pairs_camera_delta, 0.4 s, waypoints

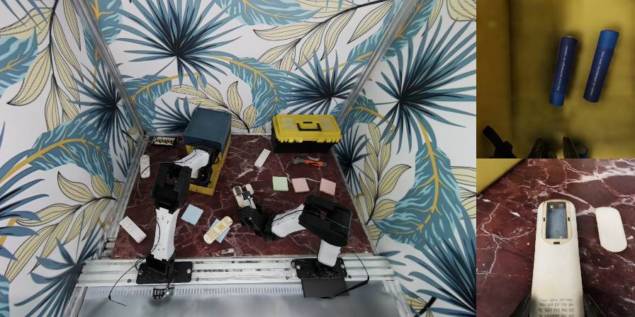R 31 229 938, -31 -24 92, 93 -27 24, 43. L -182 130 994, -24 60 77, 13 -76 63, 17. Camera 901, 5 -60 -80

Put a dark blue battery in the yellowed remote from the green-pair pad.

R: grip=-43 | L: position x=+26 y=-89 z=-15 rotation rx=+18.3 ry=+7.2 rz=-4.0 grip=+1
